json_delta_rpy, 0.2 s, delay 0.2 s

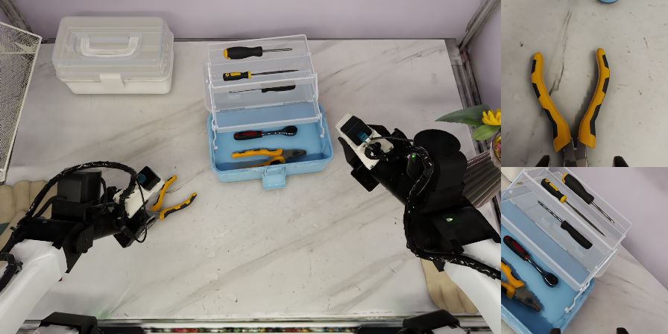R 341 -178 229, 80 44 -40, 59 -68 44, 33. L 253 208 72, 42 -44 -79, -74 -67 -2, 33. Camera 1 4 855, 41 0 -91, 0 -100 0

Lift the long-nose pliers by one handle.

{"right": {"position": {"x": -0.3, "y": 0.0, "z": -0.2}, "rotation": {"roll": -0.1, "pitch": 0.3, "yaw": 0.1}, "grip": 0.34}, "left": {"position": {"x": -0.5, "y": -0.1, "z": 0.5}, "rotation": {"roll": 0.2, "pitch": 0.0, "yaw": 0.3}, "grip": 0.35}}
